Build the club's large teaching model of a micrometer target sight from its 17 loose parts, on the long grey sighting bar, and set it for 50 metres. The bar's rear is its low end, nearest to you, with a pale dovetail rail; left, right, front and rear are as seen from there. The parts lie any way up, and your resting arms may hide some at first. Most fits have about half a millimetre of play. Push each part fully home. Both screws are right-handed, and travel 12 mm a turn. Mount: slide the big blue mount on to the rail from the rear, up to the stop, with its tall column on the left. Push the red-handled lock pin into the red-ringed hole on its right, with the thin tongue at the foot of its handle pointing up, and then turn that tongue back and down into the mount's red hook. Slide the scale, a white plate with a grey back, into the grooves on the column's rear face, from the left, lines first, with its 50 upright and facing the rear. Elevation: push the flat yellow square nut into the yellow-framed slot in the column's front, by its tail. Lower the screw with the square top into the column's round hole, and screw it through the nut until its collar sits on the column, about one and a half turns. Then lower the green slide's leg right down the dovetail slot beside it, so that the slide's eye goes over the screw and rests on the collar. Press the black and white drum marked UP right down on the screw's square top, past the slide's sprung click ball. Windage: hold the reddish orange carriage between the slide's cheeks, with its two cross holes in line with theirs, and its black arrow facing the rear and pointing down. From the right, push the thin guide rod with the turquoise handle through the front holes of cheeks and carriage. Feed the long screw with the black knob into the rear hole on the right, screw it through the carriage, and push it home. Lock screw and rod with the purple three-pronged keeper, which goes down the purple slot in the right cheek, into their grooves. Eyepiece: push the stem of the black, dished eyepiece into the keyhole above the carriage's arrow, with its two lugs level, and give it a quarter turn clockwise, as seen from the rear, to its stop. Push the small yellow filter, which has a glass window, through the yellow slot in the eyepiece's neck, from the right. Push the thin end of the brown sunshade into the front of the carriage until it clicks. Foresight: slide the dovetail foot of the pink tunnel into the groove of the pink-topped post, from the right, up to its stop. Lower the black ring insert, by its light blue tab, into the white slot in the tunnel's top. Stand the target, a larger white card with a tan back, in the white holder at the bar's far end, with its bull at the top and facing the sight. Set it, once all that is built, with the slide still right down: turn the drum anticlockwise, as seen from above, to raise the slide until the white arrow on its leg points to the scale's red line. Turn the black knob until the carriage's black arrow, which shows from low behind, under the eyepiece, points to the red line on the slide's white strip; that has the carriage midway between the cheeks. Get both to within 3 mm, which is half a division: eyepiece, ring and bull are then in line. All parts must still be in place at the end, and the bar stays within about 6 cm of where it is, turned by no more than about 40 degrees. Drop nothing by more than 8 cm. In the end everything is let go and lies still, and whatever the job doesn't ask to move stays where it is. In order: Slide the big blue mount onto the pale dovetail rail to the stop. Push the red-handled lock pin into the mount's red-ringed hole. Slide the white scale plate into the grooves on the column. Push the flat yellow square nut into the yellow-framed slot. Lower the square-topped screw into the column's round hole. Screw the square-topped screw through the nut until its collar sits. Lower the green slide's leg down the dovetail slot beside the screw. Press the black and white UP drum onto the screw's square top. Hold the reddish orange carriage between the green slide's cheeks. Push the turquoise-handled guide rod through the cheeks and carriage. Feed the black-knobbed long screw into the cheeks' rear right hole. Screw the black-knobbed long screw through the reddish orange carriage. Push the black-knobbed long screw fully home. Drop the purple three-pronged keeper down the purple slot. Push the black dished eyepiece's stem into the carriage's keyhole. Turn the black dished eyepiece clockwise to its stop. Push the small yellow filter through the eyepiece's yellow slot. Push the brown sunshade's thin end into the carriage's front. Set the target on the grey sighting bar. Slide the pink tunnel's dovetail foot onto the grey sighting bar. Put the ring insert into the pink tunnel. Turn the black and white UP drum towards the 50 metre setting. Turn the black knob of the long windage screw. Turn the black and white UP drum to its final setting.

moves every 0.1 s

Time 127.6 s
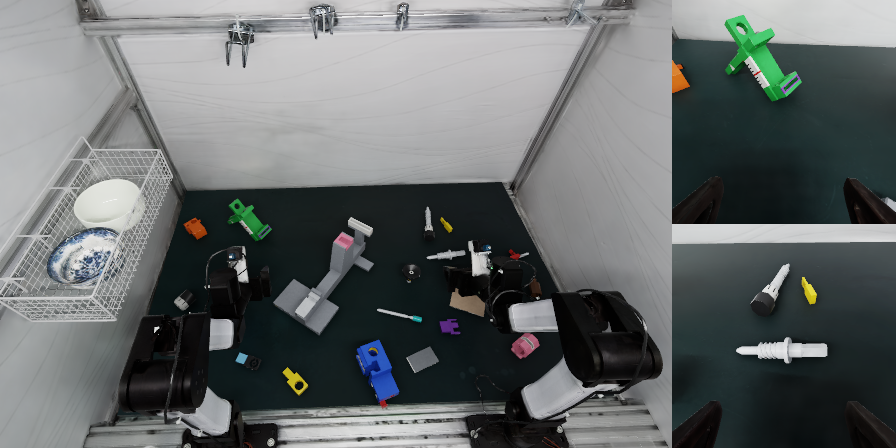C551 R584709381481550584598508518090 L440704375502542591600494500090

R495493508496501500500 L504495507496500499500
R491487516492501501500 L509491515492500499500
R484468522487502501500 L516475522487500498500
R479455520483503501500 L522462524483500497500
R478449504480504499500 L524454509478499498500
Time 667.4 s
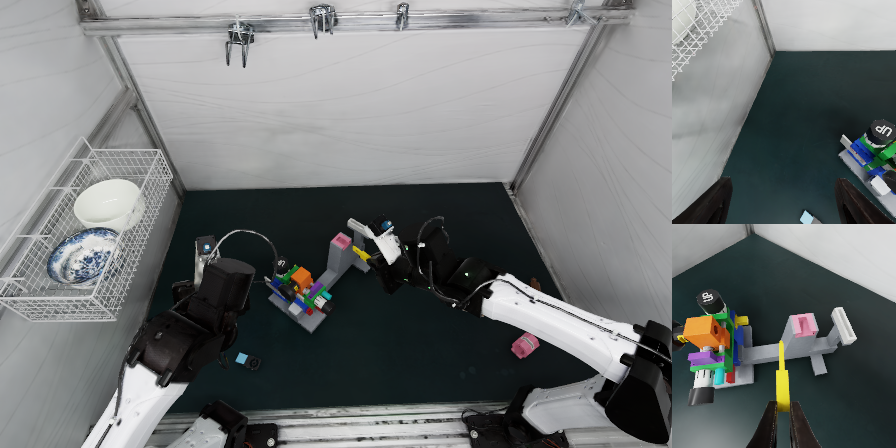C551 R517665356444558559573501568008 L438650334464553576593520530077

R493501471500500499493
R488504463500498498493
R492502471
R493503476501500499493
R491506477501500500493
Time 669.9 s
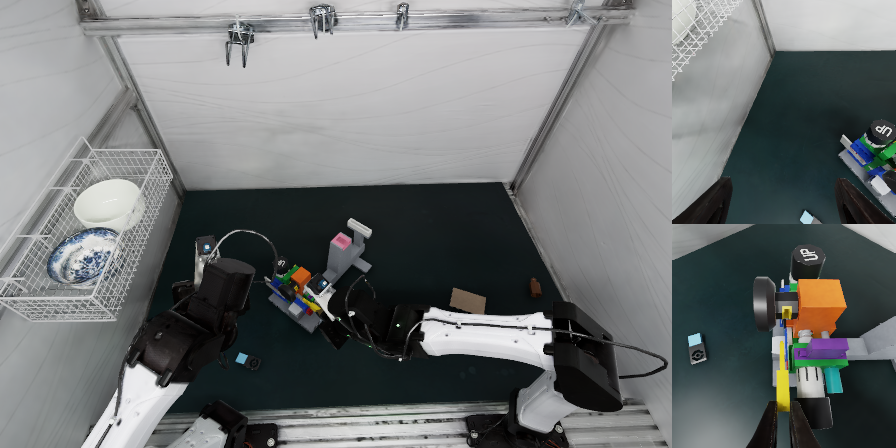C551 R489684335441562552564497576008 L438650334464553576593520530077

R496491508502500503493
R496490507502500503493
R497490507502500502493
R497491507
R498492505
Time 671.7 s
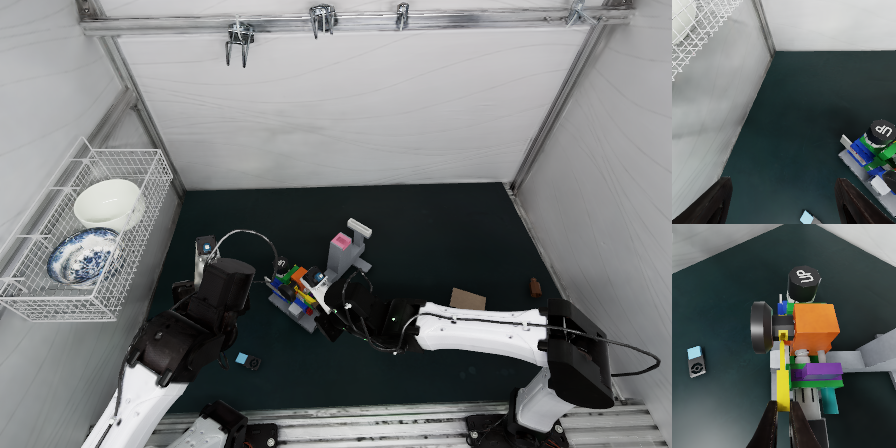C551 R486681338440560553565497576008 L438650334464553576593520530077

R498501503
R498500503
R499501502
hold
hold
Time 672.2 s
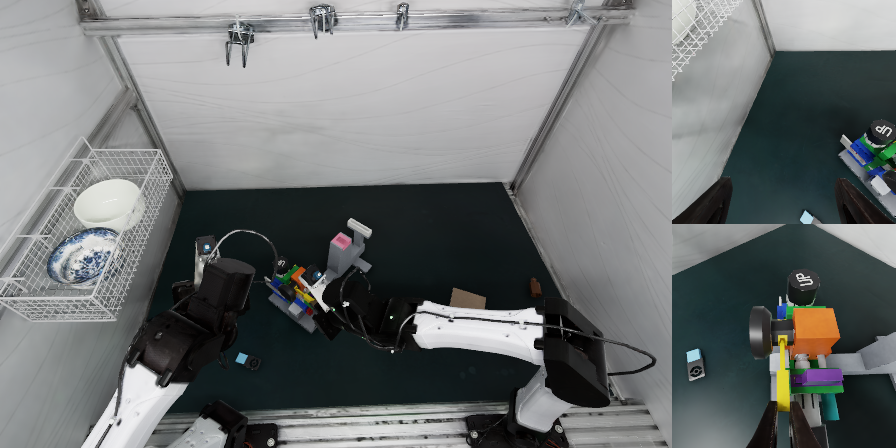C551 R485681339440559553565497576008 L438650334464553576593520530077

hold
R499501501
R498501502
R497502503500500500493
R496502504501499501493
R495503506
R494503508
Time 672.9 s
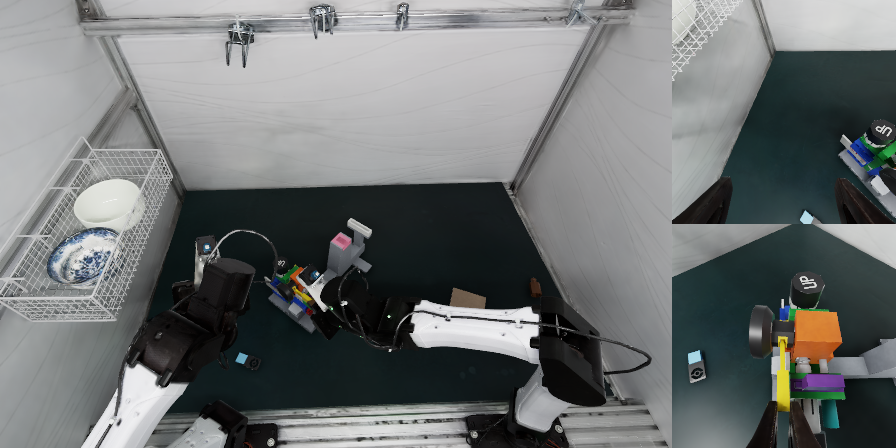C551 R484681339439559553564498577008 L438650334464553576593520530077

R495503508
R494504510
R493504511
R495504506
R496504504
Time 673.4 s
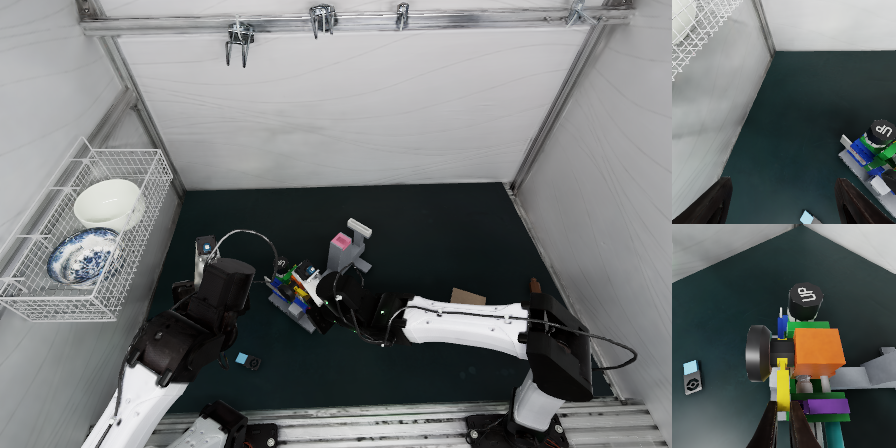C551 R481681343438558554564498576008 L438650334464553576593520530077

R495504504
R497504503
R499504502
R501504501
R501504500
R501504500
R501504500
R501504501
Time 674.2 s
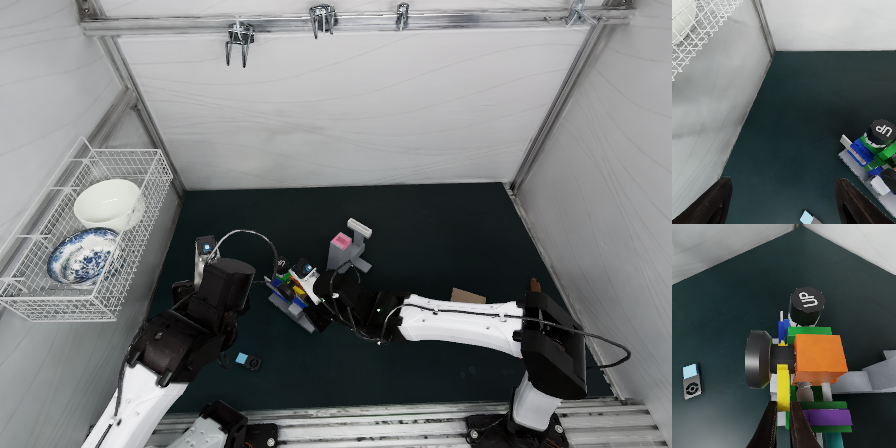C551 R480681344438558554564498577008 L438650334464553576593520530077

R501504500
R501504500
R501504500
R501504500
R501504500
R501504500
R501503500500500499514
R500501499500500500510
R500501499500500500507
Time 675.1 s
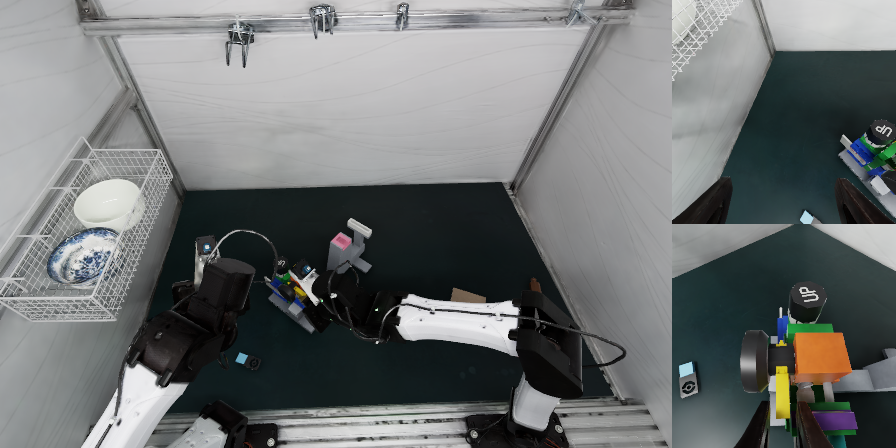C551 R480684344439559553564497576018 L438650334464553576593520530077

R500495497
R504490493
R507490489
R511486485
R515481483
R518473479
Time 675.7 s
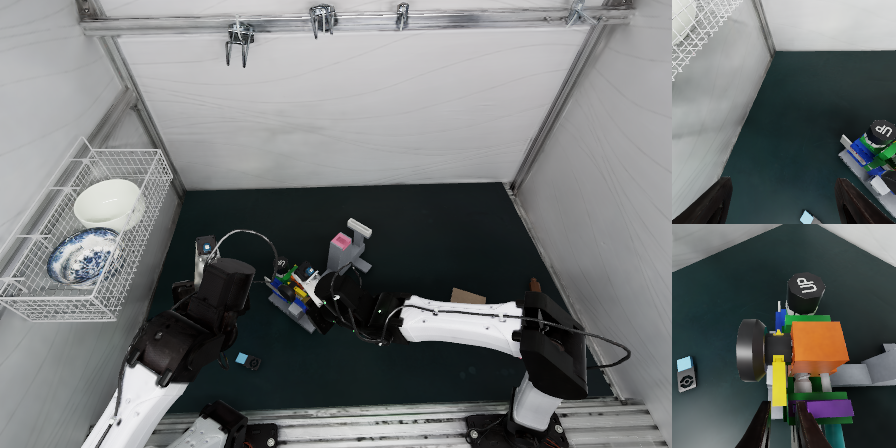C551 R482684343440560553564497576017 L438650334464553576593520530077

R519465475
R522461477500502503500
R526462481499504503500
R533476499496511502504
R536488512494516501500
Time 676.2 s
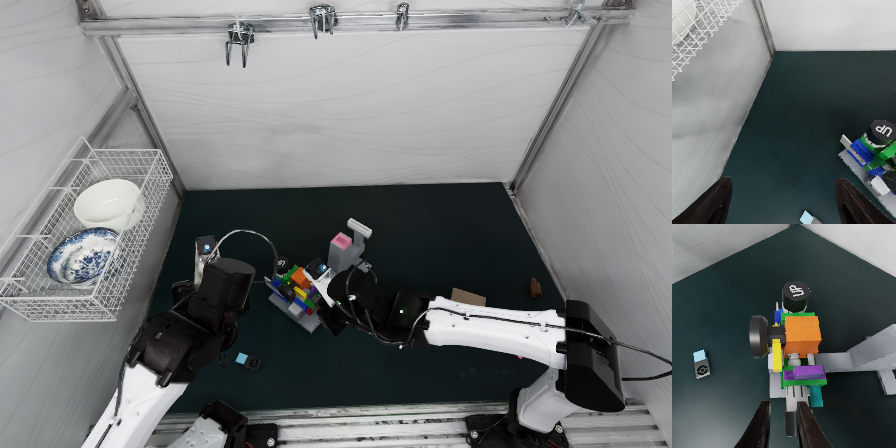C551 R489675339441560554567498574019 L438650334464553576593520530077

R531493516495516501500
R534495522494519502507
R533493524494520504507
R526490519496517504500
R528491520496518504500
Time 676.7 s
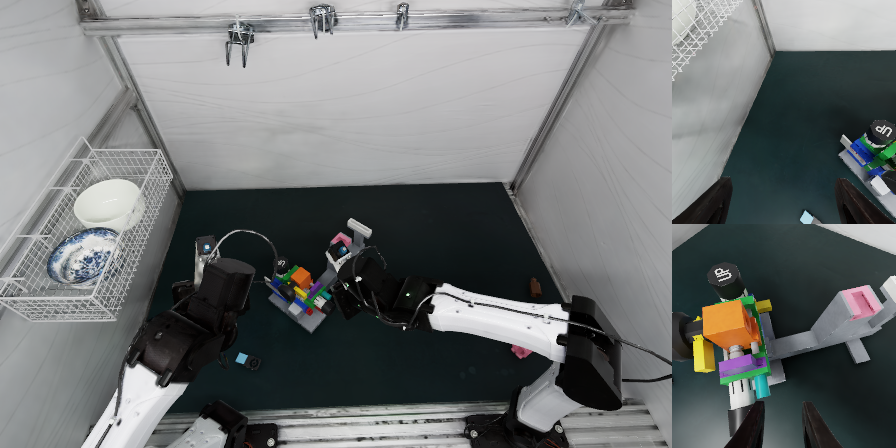C551 R499678348454567559580502560027 L438650334464553576593520530077

R529493521496519504500
R524494516496516504500
R528496520496518503508
R529499520496519503508
R526499517496516503500
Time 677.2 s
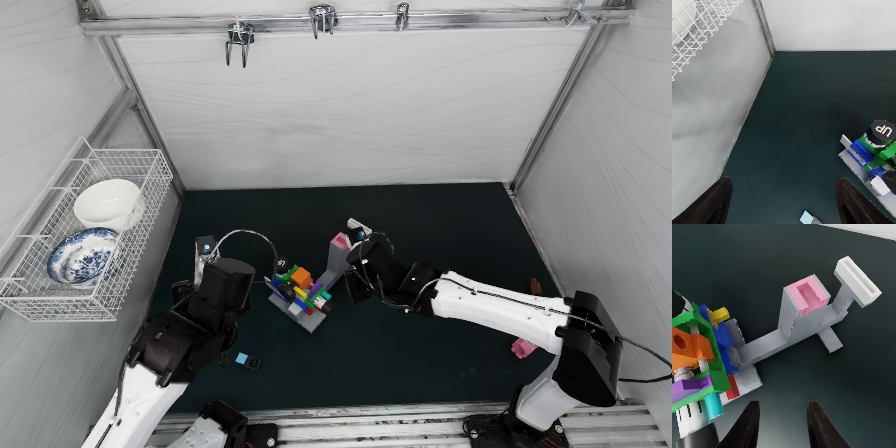C551 R510680358467570563591507541034 L438650334464553576593520530077

R531501518496518502500
R532501518496520503500
R527498515497517503500
R530499515497518502507
R529498513497518502507
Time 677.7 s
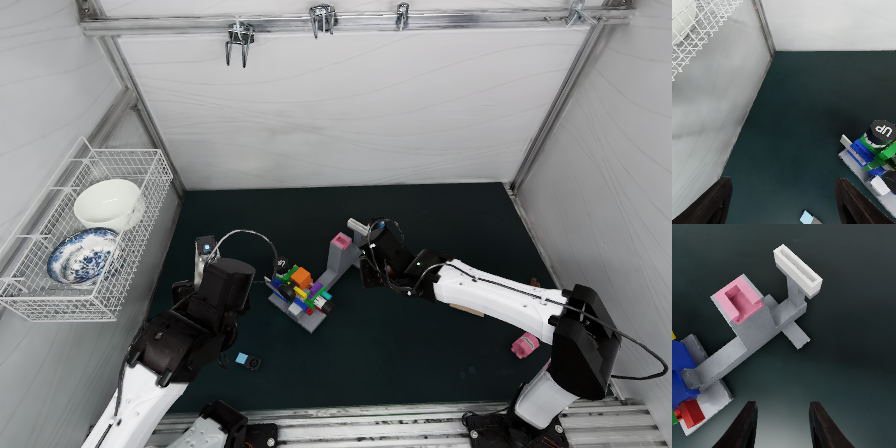C551 R520683365478574563597510522037 L438650334464553576593520530077

R528498513498517502500
R521497508499513502500
R518496505500511501505
R516495503500510501505
R517495504500510501500
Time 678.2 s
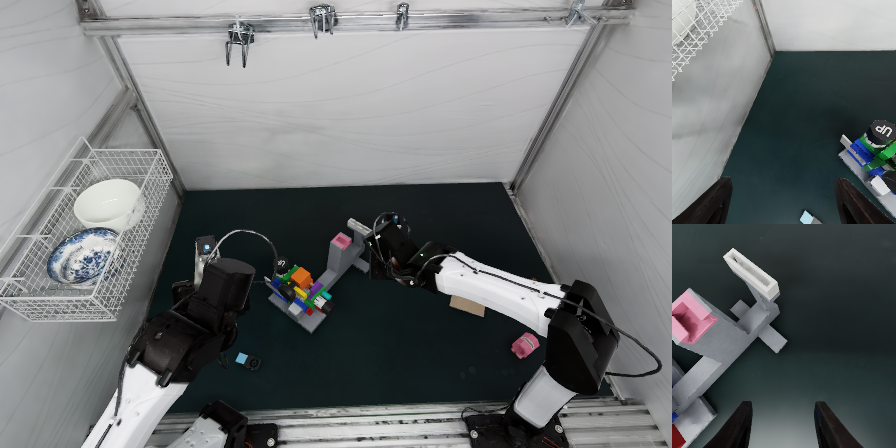C551 R528686370487577563599511506045 L438650334464553576593520530077

R516495505500510501500
R514494504501509501500
R512493503501508501500
R512493502501508501500
R512493503501508500500
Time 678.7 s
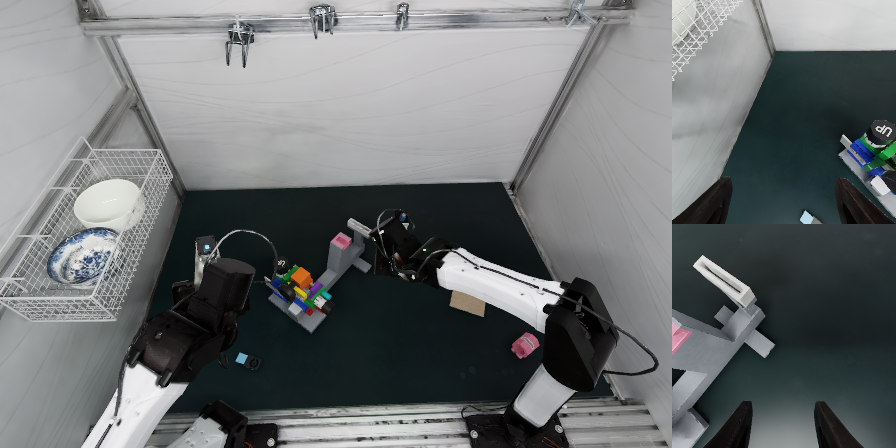C551 R532686372492578562599512498045 L438650334464553576593520530077

R511493502501507500500
R508493501502505500500
R507492499502504500500
R505492499502503500500
R505492499502503500500
R505492499502503500500
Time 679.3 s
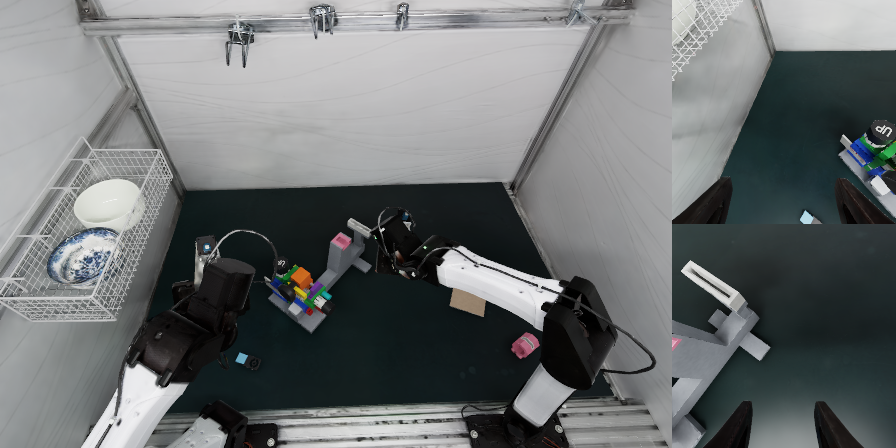C551 R533687372494579562599512495045 L438650334464553576593520530077

R505492498502503500500
R504492498502502500500
R502492499
R501492499
R500492499
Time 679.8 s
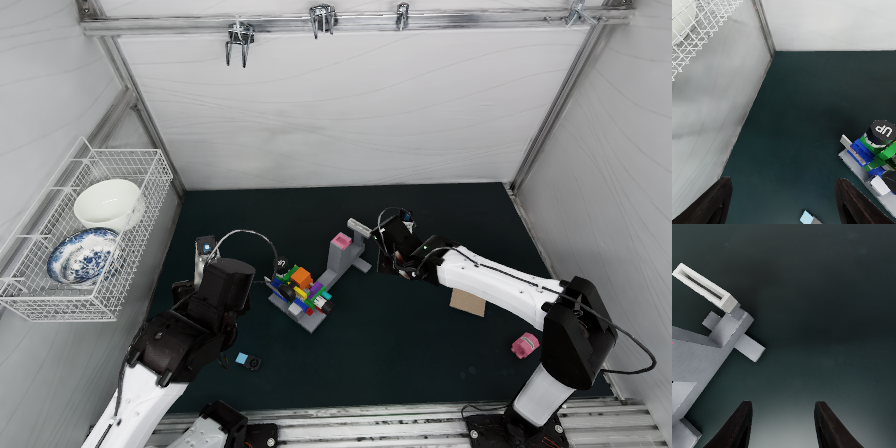C551 R534687372496578562599511493045 L438650334464553576593520530077

R499492499
R499495499
R499498500
hold
hold
R513504505498507500500
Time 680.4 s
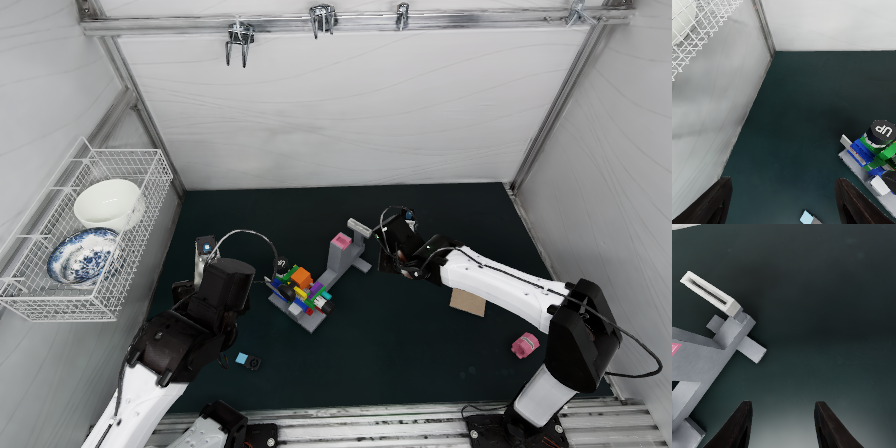C551 R535685372495577563599512492045 L438650334464553576593520530077

R527508511497514501500
R527508511497514501500
R534512512496517500506
R536515511495519500506
R529515509495516500500
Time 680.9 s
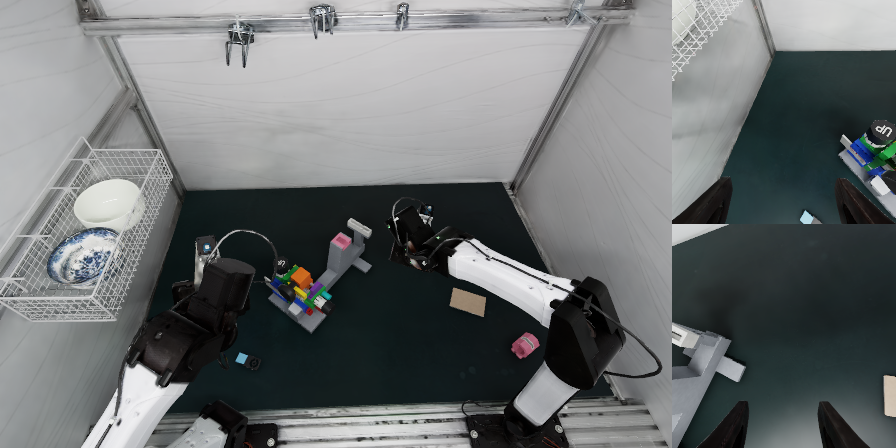C551 R546685377505579562595515473050 L438650334464553576593520530077

R534518509494518499505
R537521507493519499505
R531519505494516499500
R536520505493518499500
R538520504493519499500
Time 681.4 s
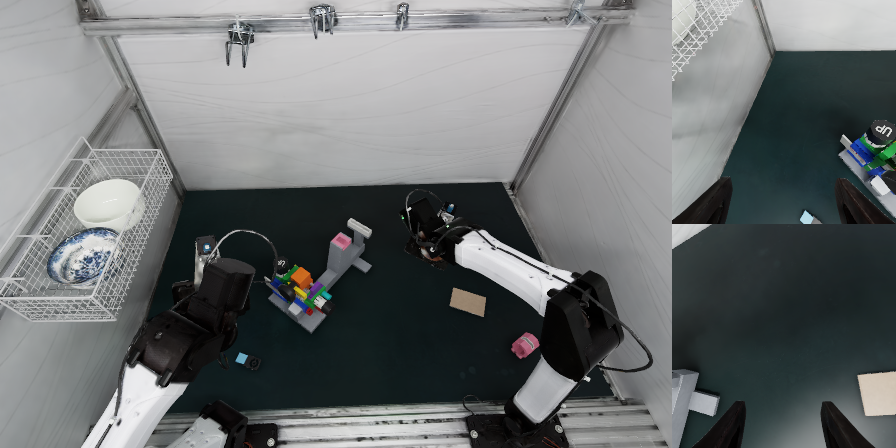C551 R558688381517581556587515453054 L438650334464553576593520530077

R531519503494516499500
R536520501494518498507
R538520499494520498507
R531518499494516498500
R537518499494519498500
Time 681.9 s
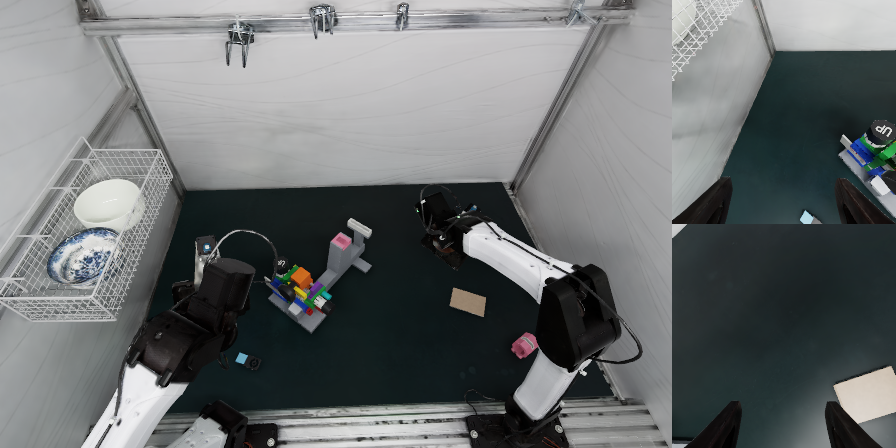C551 R572691382528583548573514434061 L438650334464553576593520530077

R539518497494520499500
R533517497494516499500
R537519494493518498507
R538519492493520498507
R531518493494516498500
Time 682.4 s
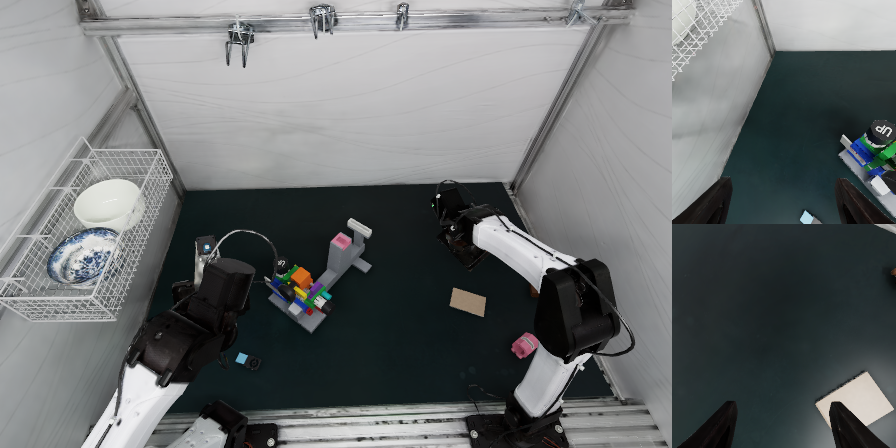C551 R585693383537585539556513418067 L438650334464553576593520530077

R536518491493518498500
R539518489493520498500
R532517490493516498500
R536519487493518497500
R537519484493520498500
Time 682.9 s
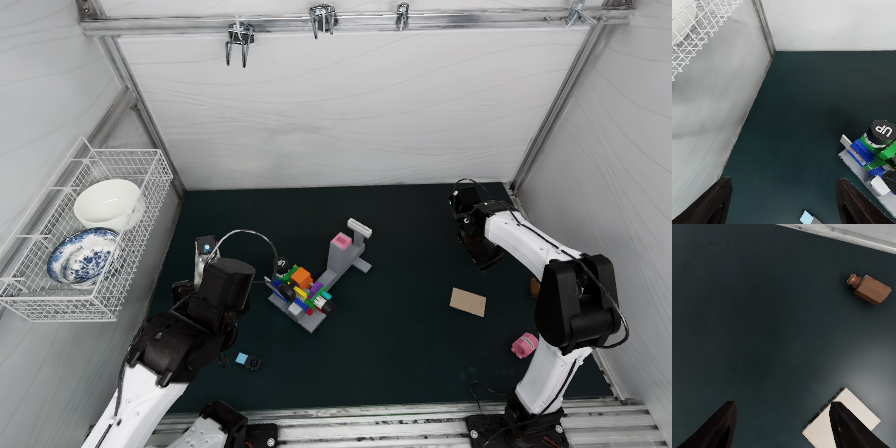C551 R598695381544585528537511408067 L438650334464553576593520530077

R530517486493516498500
R536518484493518497500
R537517482493520497500
R530516484493516498500
R534518481492518497500
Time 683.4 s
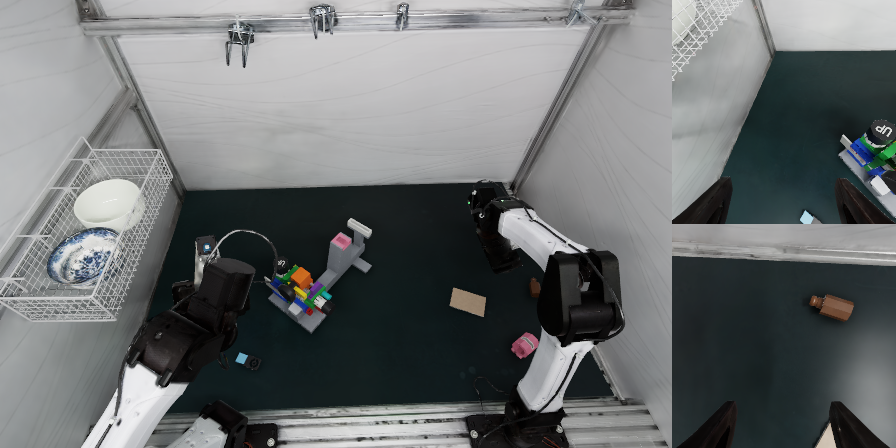C551 R610698379549585517516510402067 L438650334464553576593520530077

R534518478492519497500
R530517480492516498500
R529518479492515498500
R525517480492513498500
R522517481492512498500
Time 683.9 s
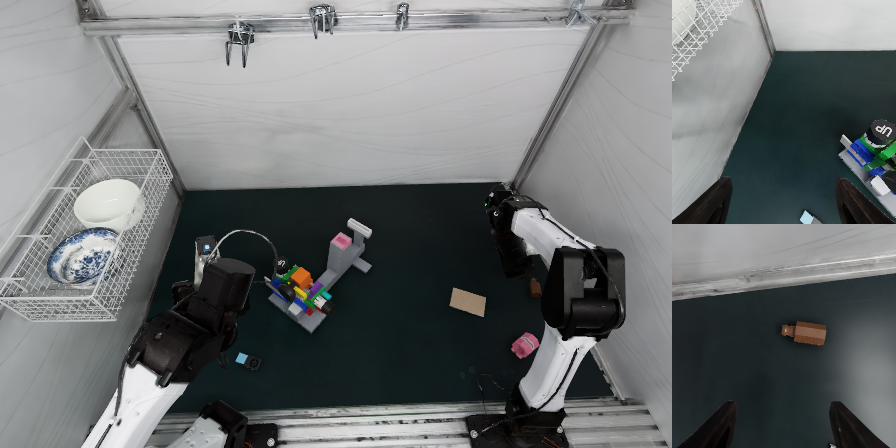C551 R621700375552585506496509400067 L438650334464553576593520530077

R520517481491511498500
R515515484492509498500
R512515485492507499500
R510515486492505499500
R510516486492504499500
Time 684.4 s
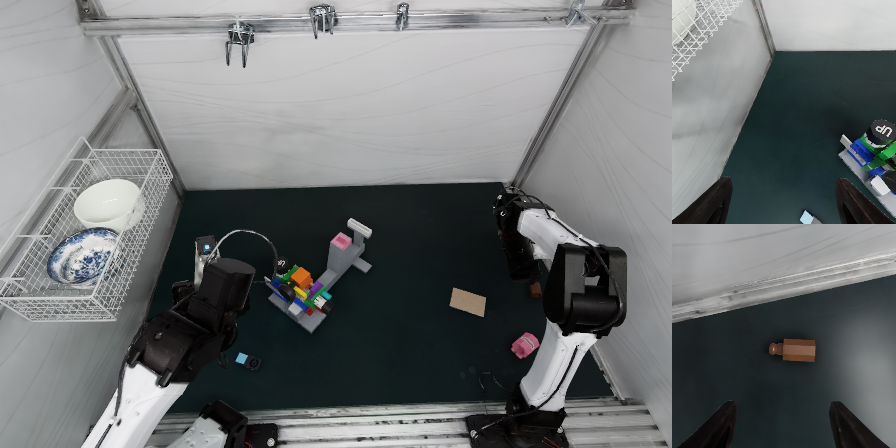C551 R626702372553585499486508401067 L438650334464553576593520530077

R510517486491504499500
R510517485491504499500
R510518485491504499500
R508516486492503499500
R506515487492502499500
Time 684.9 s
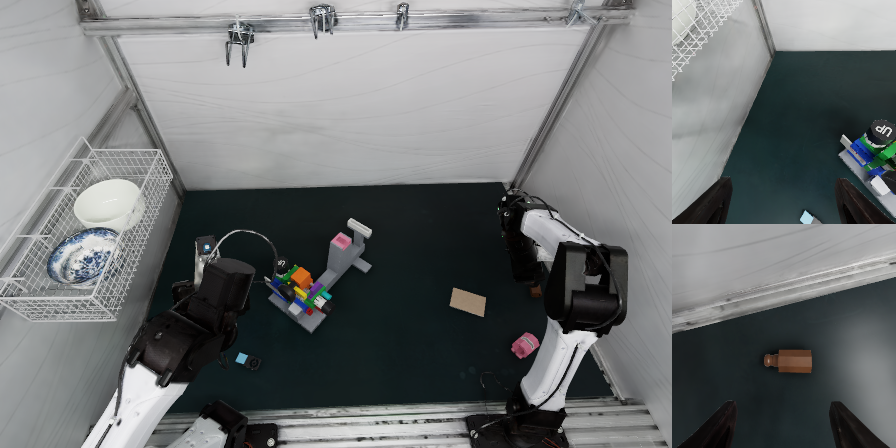C551 R629704371553585496482507402067 L438650334464553576593520530077

R503514488492501500500
R503514488492501500500
R503515488492501500500
R503515488492501500500
R502513489493501500500
R501508491494500500500
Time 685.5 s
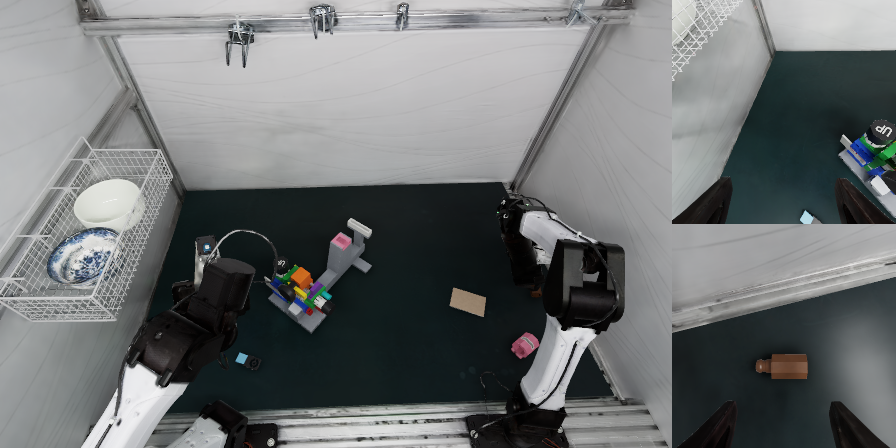C551 R630707369553584492481503402067 L438650334464553576593520530077

R500503493497500500500
R500500496
R500500497
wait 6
R500498501
hold
hold
R502502501
R504506500
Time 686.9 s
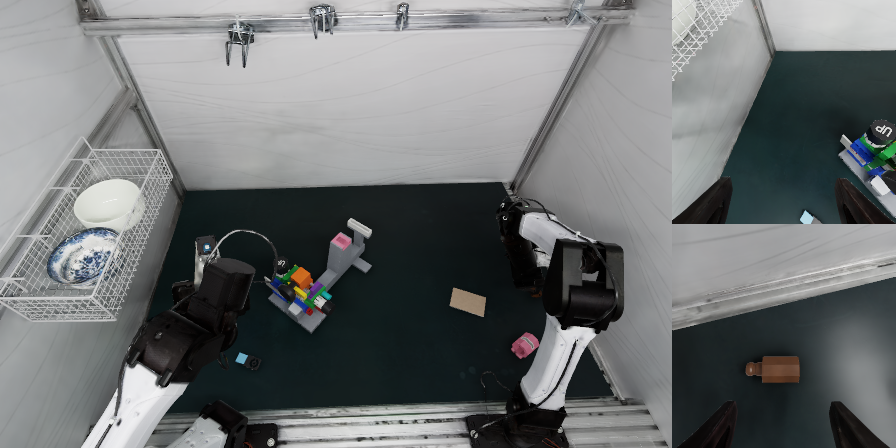C551 R630708368553584489481500402067 L438650334464553576593520530078

R505509500
R506511503
R506511505
R506512506
R504511505
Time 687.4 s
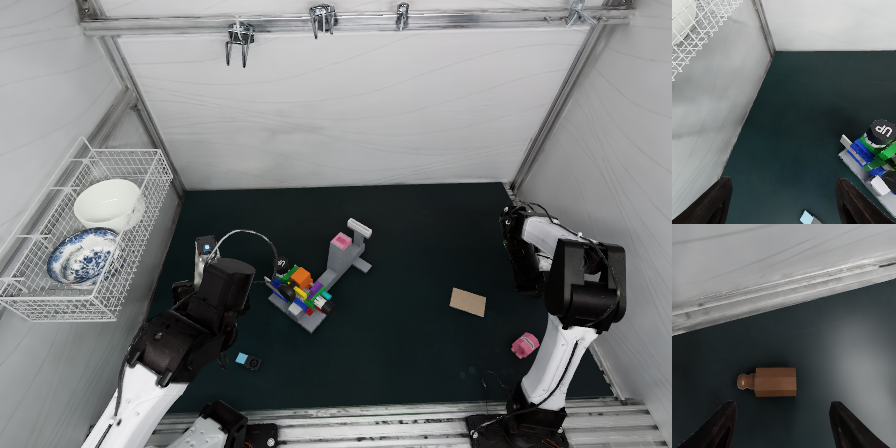C551 R632711366553584489479500402067 L438650334464553576593520530078

R504511505
R505512505
R505513504
R505514504
R505515504
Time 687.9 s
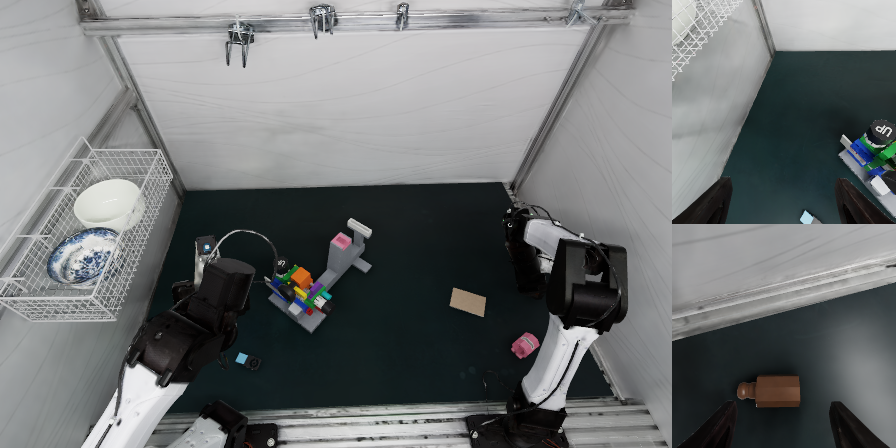C551 R634712366553584490479501402067 L438650334464553576593520530078

R503514504
R502511504
R501509504
R501508504
R501508503
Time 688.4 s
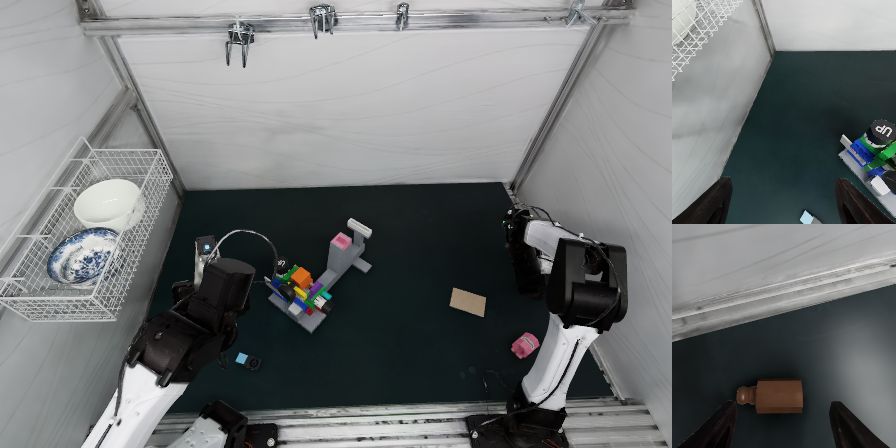C551 R635714367553584490480502402067 L438650334464553576593520530078

R501508503
R500507502
R500505501
R500502501
hold
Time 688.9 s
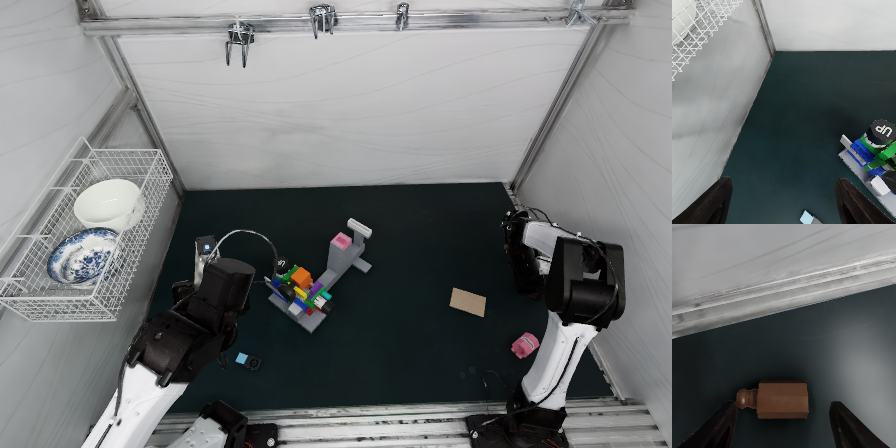C551 R635716367553584490481501402067 L438650334464553576593520530078

R500500500500500499460
R500500500500500499460
R500500500500500499474
R499500500500500500487
R499500500500500500488
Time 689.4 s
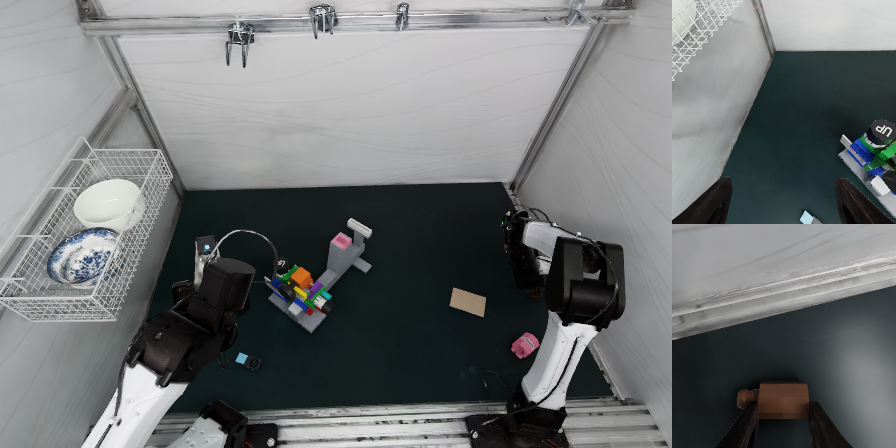C551 R635716367554584490481501402035 L438650334464553576593520530078

R499500500500500500488
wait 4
R498489501 L504502502497502500500
R496478501 L508504504494504499500
R490466506502496501490 L513507506489508498500
R484455513504492502490 L517510507485511497500
R483457513505492502490 L515509505487510498500
R476459519507487503490 L518511504485512496495
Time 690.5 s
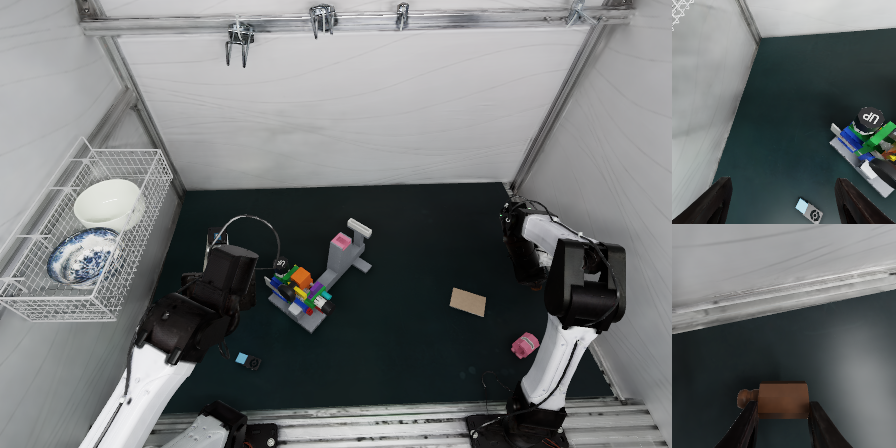C551 R632708369554584493486501401035 L442652337471563572596521520077

R470466523507482505490 L520511504483514495495
R474475519506484505490 L516508502487511496500
R470475523507482506490 L519509502486513495500
R467473527509480507490 L521513501484514493500
R460471532510476508490 L523509502483516491500
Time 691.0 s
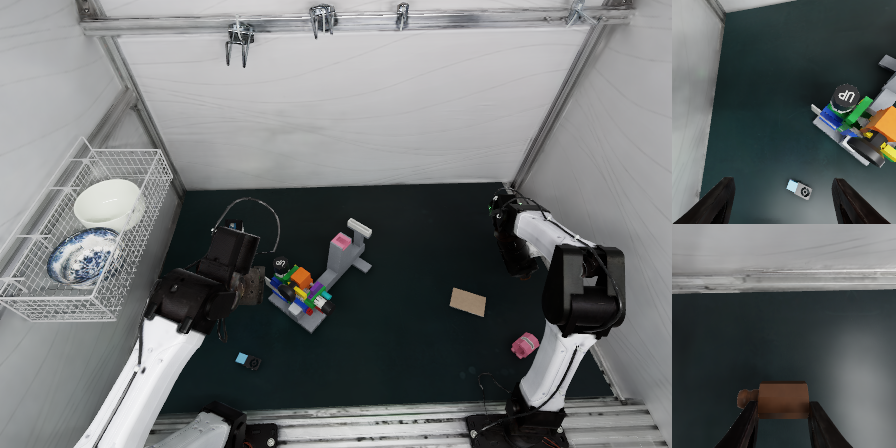C551 R622703374551586505506502400035 L447655339484577561598518504073

R455468535512474508490 L526509503482517489500
R455467535513473508490 L528509502481518488493
R455467534513473507490 L528509500482518486493
R454467532513472507490 L529507500483518485495
R452467530513472506490 L529505499483518483500
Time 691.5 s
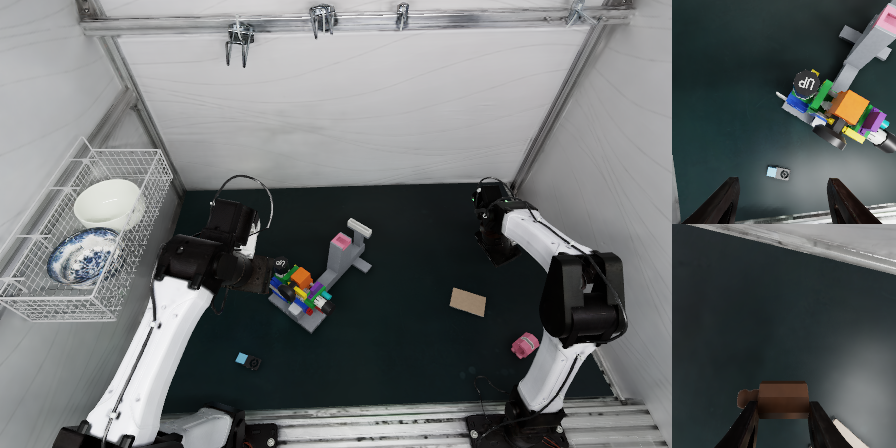C551 R609698382543588522533508406035 L454657342502588547599504487066

R451467529513472506490 L529502500484518482500
R450467527513472506490 L529500500485517480500
R450467525513472506490 L529499500486516479495
R449466523513471506490 L529496500487516478495
R448465521514471505490 L527493502489515477495
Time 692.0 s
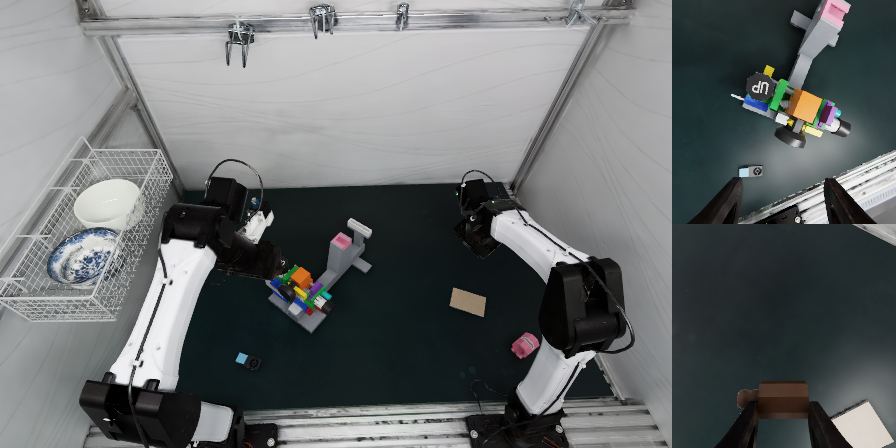C551 R591692389528586542563517424035 L463657346530591528593478471061

R447464519514471505490 L526492503490514476500
R446464517514471505490 L525490504491513474500
R446464515515471505490 L525488505492512474500
R460469512513479505490 L520489502494509479500
R462469510513480504490 L519488503495508480500
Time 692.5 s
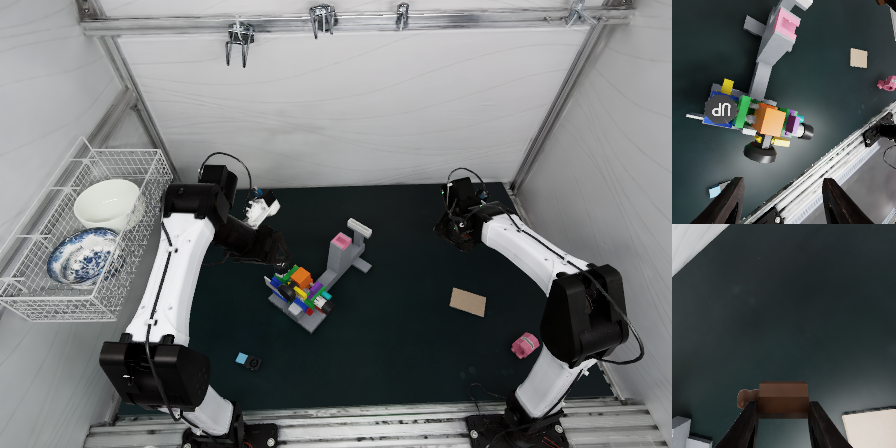C551 R575687392513583554582522447035 L468655351554583517581454464059

R464469510513481504490 L518488503495507480500
R462469509513481505490 L516488506496506480500
R469470508511484505490 L513491503496505484500
R472470508511486505490 L512492502497505486500
R475470507511487505490 L512491502498504487500
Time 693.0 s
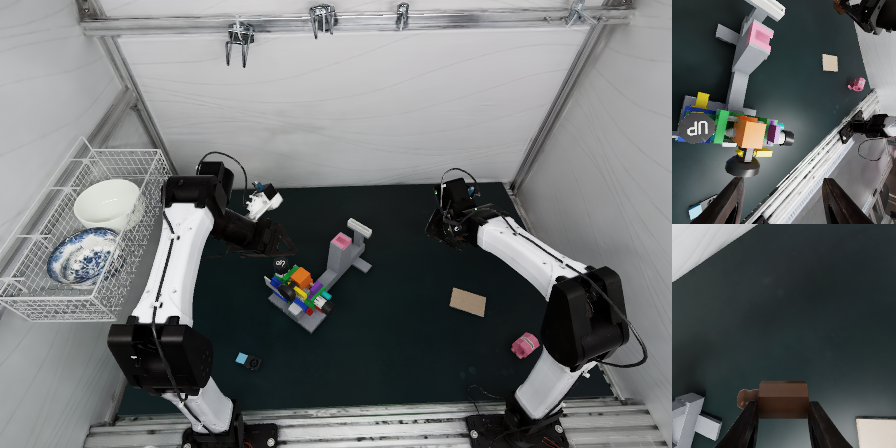C551 R567685393505581559589524461035 L471653354566574512572442462059

R474470507512488506490 L511492503498503487500
R474470506511488506490 L510493504497503488500
R476470506511489506490 L509494504497503489500
R477471506511490506490 L508494504498503490500
R477471505511490506490 L508494503498502490500
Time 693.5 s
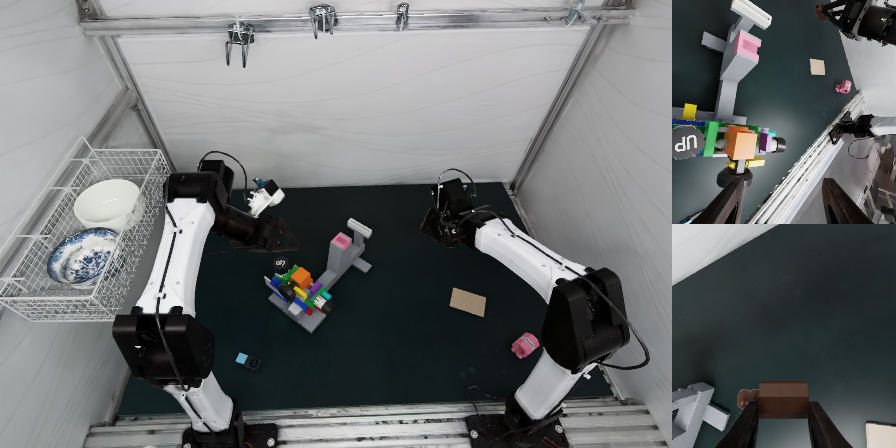C551 R563683393500579561591525468035 L473652356571570510567437460059

R477470505511490506490 L507493503498502490500
R480471505510491506490 L507494502498502491500
R483472505509493506490 L506495501498501492500
R485473505509494506490 L505496499497501493500
R486473504509494506490 L504496499497501494500
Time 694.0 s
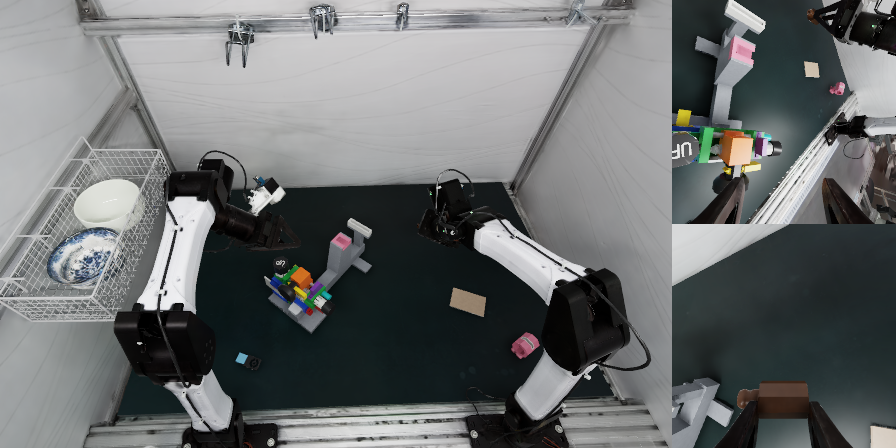C551 R561683393498578562593525472035 L474651357574566510564435460059

R486473505509494506490 L504497499497501494500
R486473504509495506490 L503497499498501495500
R488476504508496505490 L503498499499501496500
R492484503505497504490 L502498499
R496494503502498502490
